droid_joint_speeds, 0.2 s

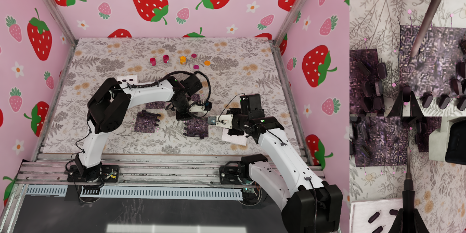R joints 12 48 27 -36 -9 -78, 211 -234 79, 50 28 -82, 86 -6 51, 15. L joints -53 124 93 -45 10 36, 254 -79 22, 0 -27 -96, -100 0 0, 9. Camera -168 -40 832, 46 2 -89, 2 -100 -2

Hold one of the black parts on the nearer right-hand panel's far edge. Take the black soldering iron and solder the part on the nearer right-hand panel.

[0.00, 0.00, 0.01, 0.00, 0.00, 0.00, 1.00, 0.00, -0.01, -0.01, 0.01, 0.00, -0.02, 1.00]
